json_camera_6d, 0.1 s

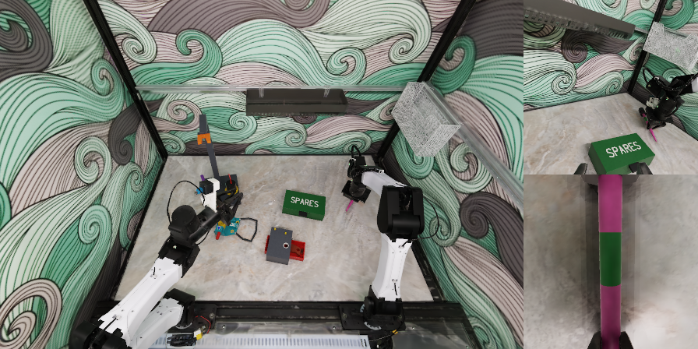R 413 110 1028, 20 47 86, 80 43 -42, 11. L -81 62 721, 67 -59 45, 70 33 -63, 33. Camera 879, 0 -64 -77
{"right": {"position": [0.413, 0.110, 1.028], "rotation": [0.568, -0.770, 0.290, 0.798, 0.429, -0.423], "gripper": 0.011}, "left": {"position": [-0.081, 0.062, 0.721], "rotation": [-0.225, -0.741, -0.633, 0.703, 0.326, -0.632], "gripper": 0.033}}

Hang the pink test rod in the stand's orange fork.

{"right": {"position": [0.400, 0.068, 0.989], "rotation": [0.551, -0.799, 0.242, 0.815, 0.452, -0.361], "gripper": 0.000}, "left": {"position": [-0.081, 0.062, 0.721], "rotation": [-0.225, -0.740, -0.634, 0.702, 0.328, -0.632], "gripper": 0.034}}
